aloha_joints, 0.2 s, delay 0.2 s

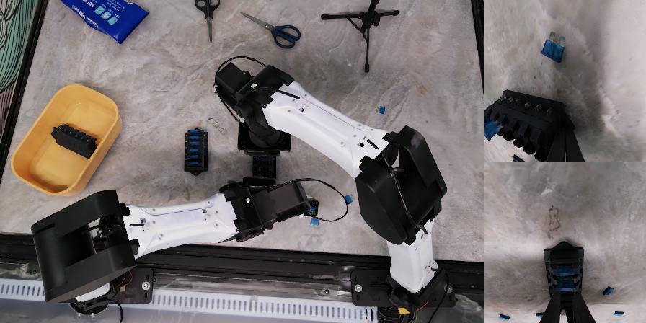R joints 45 120 97 -70 1 48, 276 -28 64, -2 -4 -100, -4 -100 4, 11. L joints -69 106 59 -26 -22 30, 195 -23 18, 46 -13 -88, -88 7 -47, 0. Camera -2 -5 845, 31 3 -95, 1 -100 -3
[-1.199, 1.845, 1.038, -0.458, -0.389, 0.526, 0.00, 0.786, 2.090, 1.688, -1.216, 0.011, 0.832, 0.12]

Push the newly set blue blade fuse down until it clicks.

[-1.202, 1.870, 1.012, -0.490, -0.359, 0.524, 0.00, 0.786, 2.100, 1.682, -1.211, 0.002, 0.830, 0.04]
